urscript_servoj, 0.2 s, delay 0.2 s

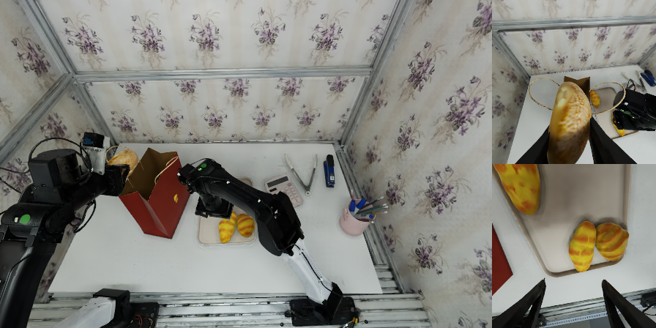R joints 50 132 125 -86 5 62, 283 24 109, 5 -8 -100, -20 -98 7, 77. L joints -7 56 78 -49 4 1, 285 261 374, 87 -15 -46, -17 -99 0, 37. Camera -136 -67 862, 66 -1 -75, -2 -100 0
servoj([0.8641, 2.3063, 2.1795, -1.4952, 0.0828, 1.0874]) # right
rq_move(49) # right
servoj([-0.1175, 0.9802, 1.3632, -0.8617, 0.0635, 0.0251]) # left
rq_move(156) # left

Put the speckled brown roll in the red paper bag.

servoj([0.8686, 2.3046, 2.1848, -1.5246, 0.0911, 1.0922]) # right
rq_move(46) # right
servoj([-0.1144, 0.9826, 1.3686, -0.8856, 0.0960, 0.0466]) # left
rq_move(202) # left
